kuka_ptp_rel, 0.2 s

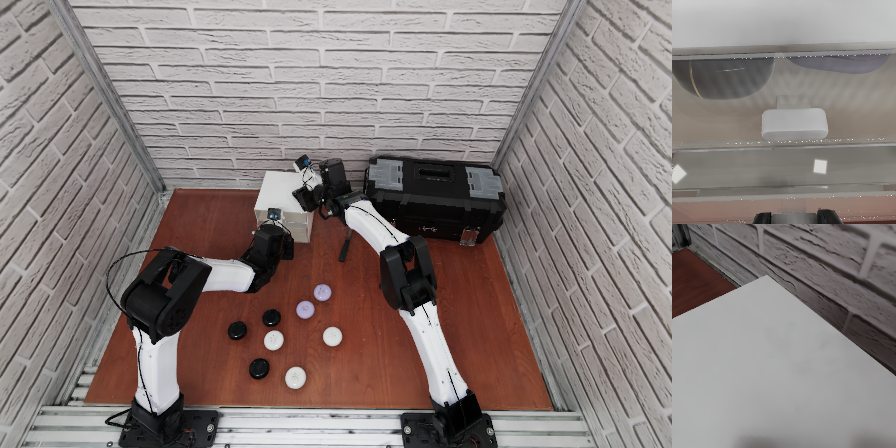R joints 26 144 129 -13 -17 -10, 601 49 157, 62 63 -46, 72 -69 2, 43. L joints -28 117 60 28 -21 -11, 492 109 75, 88 -7 -46, -7 -100 0, 20. Camera -116 -48 884, 63 -1 -78, 1 -100 1

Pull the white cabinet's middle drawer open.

R: GRIP(42.6)
L: PTP_REL {A1 -1.56, A2 -5.19, A3 -4.33, A4 -4.26, A5 -0.60, A6 -2.13}
L: GRIP(7.1)
